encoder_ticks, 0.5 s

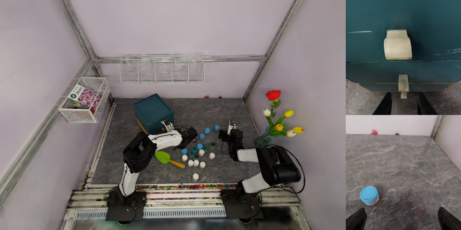R joints 5 87 21 41 17 1, 378 -324 86, 88 -22 -42, -19 -98 10, 89. L joints -51 114 80 -50 -63 -82, 355 98 120, 72 51 -47, 57 -82 -4, 34. Camera -126 70 891, 62 -2 -78, -2 -100 1
2106,3041,2292,2509,2241,2056,89,1464,3349,2959,1479,1332,1118,34

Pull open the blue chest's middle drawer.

2106,3041,2292,2509,2241,2056,89,1495,3321,2930,1560,1343,1184,34
